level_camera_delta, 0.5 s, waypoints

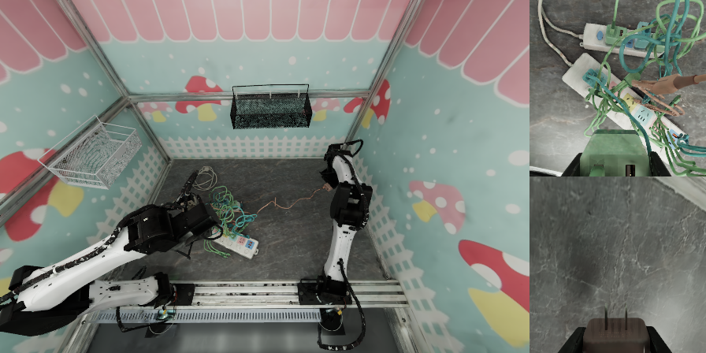R 355 717 533, 25 96 11, 50 -4 -87, 40. L -222 563 235, -3 86 50, 96 -11 25, 40. Camera 795, 0 77 63, 100 0 0

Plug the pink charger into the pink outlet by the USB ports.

R499489504504499499460 L500500500500500500460
